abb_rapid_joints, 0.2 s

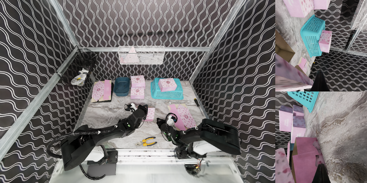R joints 58 88 9 46 38 94, 242 -117 43, 87 23 -44, -33 -41 -85, 0. L joints -57 83 39 28 -25 -101, 291 -11 189, 83 -49 -27, 26 -9 96, 0. Camera -60 72 799, 63 -3 -78, -5 -100 0
T_ROB_R: MoveAbsJ [57.8,88.0,9.0,45.5,37.8,93.7], vmax, fine, tool0;
T_ROB_R: g_MoveTo 0.0;
T_ROB_L: MoveAbsJ [-57.2,83.5,38.6,27.9,-25.0,-101.1], vmax, fine, tool0;
T_ROB_L: g_MoveTo 0.0;

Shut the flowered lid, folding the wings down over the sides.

T_ROB_R: MoveAbsJ [57.8,92.4,7.9,56.5,38.5,93.4], vmax, fine, tool0;
T_ROB_L: MoveAbsJ [-57.3,83.0,38.3,28.2,-25.7,-101.0], vmax, fine, tool0;
